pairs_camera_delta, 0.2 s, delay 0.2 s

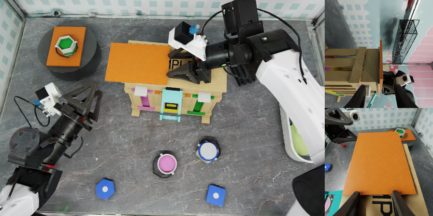R 27 -107 567, -87 10 49, 9 -93 36, 50. L -164 -41 558, 52 -80 29, -1 -34 -94, 41. Camera 729, -1 -33 -94

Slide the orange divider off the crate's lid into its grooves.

R: position x=-3 y=-9 z=+2 rotation rx=+2.3 ry=+1.0 rz=+0.7 grip=-1 | L: grip=-1
